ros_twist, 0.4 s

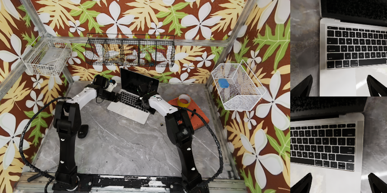R 461 -66 60, 37 9 -92, -38 -89 -24, 94. L 536 162 60, 38 -39 -84, -39 -89 24, 93. Camera -88 -75 888, 61 1 -79, 3 -100 0

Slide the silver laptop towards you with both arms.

right_twist: {linear: {x: 0.001, y: 0.004, z: -0.024}, angular: {x: 0.00, y: 0.00, z: 0.00}}
right_gripper: {position: 0.094}
left_twist: {linear: {x: -0.003, y: -0.005, z: -0.023}, angular: {x: 0.02, y: -0.01, z: 0.00}}
left_gripper: {position: 0.094}
